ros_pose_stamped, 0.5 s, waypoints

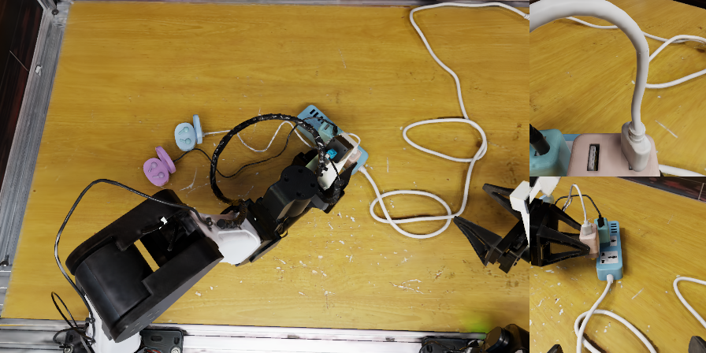R 228 -257 158, 67 66 -34, 70 -71 -1, 73. L 332 -67 78, 68 -66 -32, -70 -72 -1, 40. Camera 49 59 793, 33 2 -95, 3 -100 -1
right_pose: {position: {x: 0.2281, y: -0.2571, z: 0.1584}, orientation: {x: -0.759, y: -0.307, z: -0.530, w: 0.221}}
right_gripper: {position: 0.0729}
left_pose: {position: {x: 0.3325, y: -0.0667, z: 0.0784}, orientation: {x: 0.753, y: -0.308, z: 0.541, w: 0.215}}
left_gripper: {position: 0.0401}

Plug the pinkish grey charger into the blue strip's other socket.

right_pose: {position: {x: 0.2277, y: -0.2566, z: 0.1588}, orientation: {x: -0.758, y: -0.309, z: -0.532, w: 0.217}}
right_gripper: {position: 0.0726}
left_pose: {position: {x: 0.3468, y: -0.0759, z: 0.0770}, orientation: {x: 0.756, y: -0.307, z: 0.535, w: 0.217}}
left_gripper: {position: 0.0293}
